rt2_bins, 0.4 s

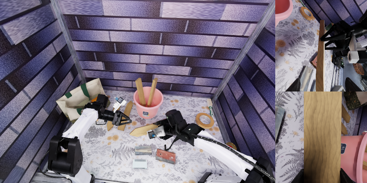R 276 -64 182, 47 53 -71, 73 22 65, 48. L 297 98 236, -4 -94 -33, -69 -21 69, 67. Camera -115 51 885, 70 -1 -71, -1 -100 1

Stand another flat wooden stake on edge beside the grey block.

0 128 128 127 128 128 129 175 129 128 128 127 127 128 77
